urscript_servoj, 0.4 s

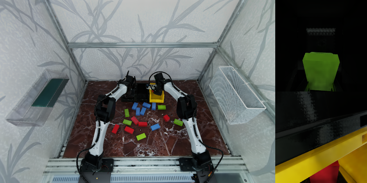R joints 20 147 130 -46 4 -57, 574 -119 41, 44 9 -89, 87 -27 40, 31. L joints -20 137 115 -46 -6 -17, 521 127 48, 37 -3 -93, -5 -100 1, 31. Camera -122 55 884, 64 0 -77, -1 -100 0
servoj([0.3452, 2.5702, 2.2711, -0.7996, 0.0670, -0.9980]) # right
rq_move(168) # right
servoj([-0.3490, 2.3842, 2.0021, -0.8083, -0.1052, -0.2939]) # left
rq_move(168) # left

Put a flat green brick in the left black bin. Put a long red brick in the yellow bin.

servoj([0.3452, 2.5702, 2.2686, -0.7996, 0.0670, -0.9981]) # right
rq_move(255) # right
servoj([-0.3505, 2.3808, 2.0052, -0.8291, -0.1098, -0.2937]) # left
rq_move(125) # left
